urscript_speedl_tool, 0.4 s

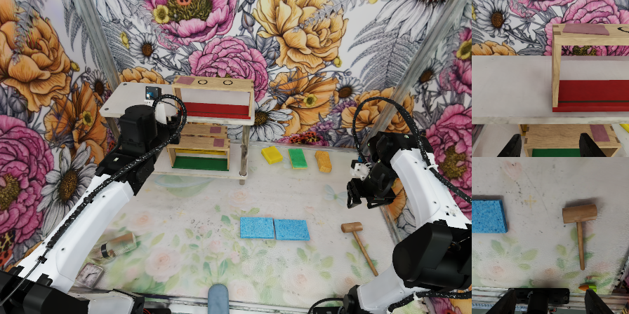R 399 590 380, 0 100 -1, 100 0 0, 60. L -179 400 537, 5 18 98, 100 0 -5, 50. Camera 790, 3 72 69, 100 -4 0

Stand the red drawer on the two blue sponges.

speedl(in_tool([0.000, 0.000, 0.000, 0.00, 0.00, 0.00]), a=5) # right
rq_move(92) # right
speedl(in_tool([0.094, 0.021, -0.012, -0.02, 0.09, -0.01]), a=5) # left
rq_move(119) # left
